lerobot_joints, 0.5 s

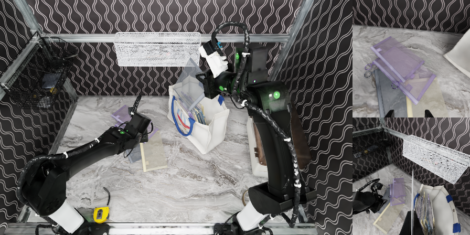R joints 18 93 133 -64 -21 -12, 359 -130 487, 71 60 -38, 66 -75 4, 2. L joints -37 95 68 -27 -27 -34, 386 117 145, 70 6 -72, 11 -99 2, 43. Camera -129 -55 885, 63 0 -78, 0 -100 0
{"right_j1.pos": 17.8, "right_j2.pos": 93.1, "right_j3.pos": 132.8, "right_j4.pos": -63.6, "right_j5.pos": -20.9, "right_j6.pos": -11.8, "right_grip.pos": 2, "left_j1.pos": -36.6, "left_j2.pos": 94.9, "left_j3.pos": 68.3, "left_j4.pos": -27.1, "left_j5.pos": -27.2, "left_j6.pos": -33.9, "left_grip.pos": 46}

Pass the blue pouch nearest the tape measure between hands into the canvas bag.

{"right_j1.pos": 8.7, "right_j2.pos": 100.4, "right_j3.pos": 136.2, "right_j4.pos": -59.0, "right_j5.pos": -23.3, "right_j6.pos": -19.5, "right_grip.pos": 0, "left_j1.pos": -26.9, "left_j2.pos": 115.3, "left_j3.pos": 91.4, "left_j4.pos": -44.3, "left_j5.pos": -28.2, "left_j6.pos": -47.2, "left_grip.pos": 46}
